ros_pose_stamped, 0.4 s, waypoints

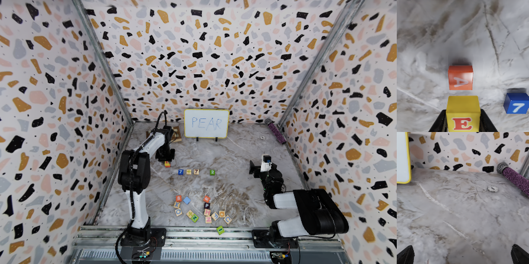R 356 -296 99, 97 -2 -25, 0 -100 8, 94. L 368 240 64, -3 1 -100, 1 -100 -1, 28. Camera -106 64 883, 66 -1 -75, 1 -100 2
right_pose: {position: {x: 0.3565, y: -0.2958, z: 0.0986}, orientation: {x: 0.791, y: 0.024, z: 0.610, w: 0.033}}
right_gripper: {position: 0.0936}
left_pose: {position: {x: 0.3679, y: 0.2402, z: 0.0641}, orientation: {x: -1.000, y: -0.004, z: 0.015, w: 0.003}}
left_gripper: {position: 0.0281}

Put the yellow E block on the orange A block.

right_pose: {position: {x: 0.3565, y: -0.2958, z: 0.0989}, orientation: {x: 0.791, y: 0.024, z: 0.610, w: 0.033}}
left_pose: {position: {x: 0.3762, y: 0.2412, z: 0.0679}, orientation: {x: -1.000, y: 0.000, z: 0.003, w: 0.001}}
left_gripper: {position: 0.0173}
